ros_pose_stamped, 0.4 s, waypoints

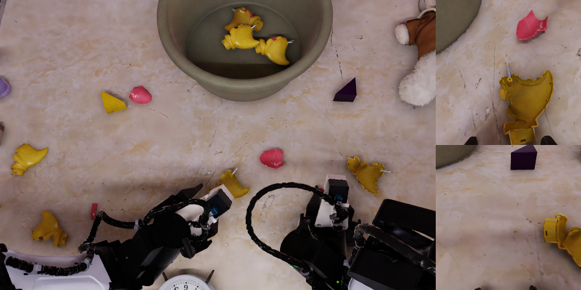R 248 -164 12, 92 -11 -38, -11 -99 2, 35. L 224 57 51, 72 -46 -52, -68 -63 -38, 46. Camera -7 -1 850, 39 4 -92, 2 -100 -4
right_pose: {position: {x: 0.2479, y: -0.1644, z: 0.0121}, orientation: {x: 0.830, y: -0.040, z: 0.555, w: 0.037}}
right_gripper: {position: 0.0347}
left_pose: {position: {x: 0.2242, y: 0.0571, z: 0.0512}, orientation: {x: 0.760, y: -0.429, z: 0.488, w: 0.026}}
left_gripper: {position: 0.0464}

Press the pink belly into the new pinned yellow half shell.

right_pose: {position: {x: 0.2473, y: -0.1658, z: 0.0131}, orientation: {x: 0.832, y: -0.038, z: 0.552, w: 0.039}}
right_gripper: {position: 0.0446}
left_pose: {position: {x: 0.2244, y: 0.0568, z: 0.0529}, orientation: {x: 0.759, y: -0.430, z: 0.489, w: 0.029}}
left_gripper: {position: 0.0455}
